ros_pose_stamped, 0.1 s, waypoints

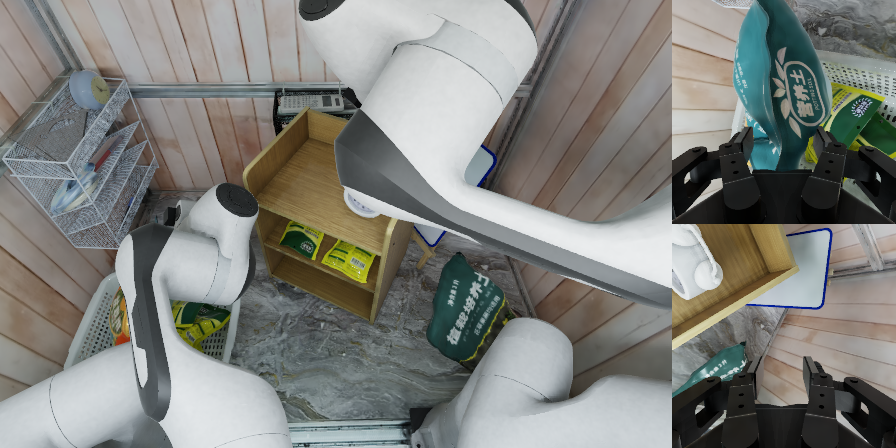R 308 -216 543, 37 -50 -78, 42 -66 62, 36. L 268 295 237, 4 62 -78, 28 -76 -59, 53. Camera -120 -48 890, 63 -2 -78, -2 -100 0
right_pose: {position: {x: 0.3085, y: -0.2158, z: 0.5429}, orientation: {x: 0.904, y: 0.273, z: 0.110, w: 0.311}}
right_gripper: {position: 0.0360}
left_pose: {position: {x: 0.2685, y: 0.2953, z: 0.2366}, orientation: {x: -0.935, y: -0.128, z: -0.068, w: 0.324}}
left_gripper: {position: 0.0535}

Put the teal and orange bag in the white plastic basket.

right_pose: {position: {x: 0.3081, y: -0.2153, z: 0.5419}, orientation: {x: 0.903, y: 0.273, z: 0.112, w: 0.313}}
left_pose: {position: {x: 0.2682, y: 0.2909, z: 0.2396}, orientation: {x: -0.935, y: -0.128, z: -0.068, w: 0.324}}
left_gripper: {position: 0.0845}
